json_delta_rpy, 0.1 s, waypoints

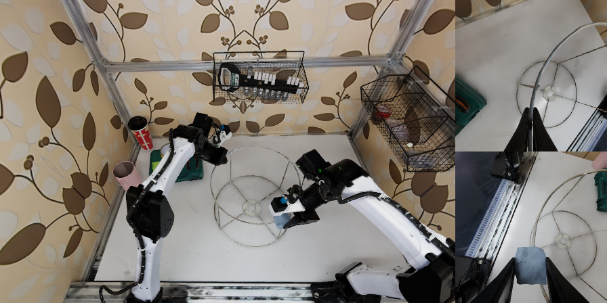R 179 -126 220, -8 59 -80, 98 20 5, 43. L 444 36 197, 20 -50 -84, -67 -70 26, 4. Camera -107 42 879, 66 -3 -75, -9 -100 -4

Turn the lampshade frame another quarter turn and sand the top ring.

{"right": {"position": {"x": 14.4, "y": -5.7, "z": -1.9}, "rotation": {"roll": 0.8, "pitch": -2.6, "yaw": 2.0}, "grip": 0.00}, "left": {"position": {"x": 0.0, "y": 0.1, "z": -0.1}, "rotation": {"roll": 0.3, "pitch": 0.4, "yaw": 0.6}, "grip": 0.00}}
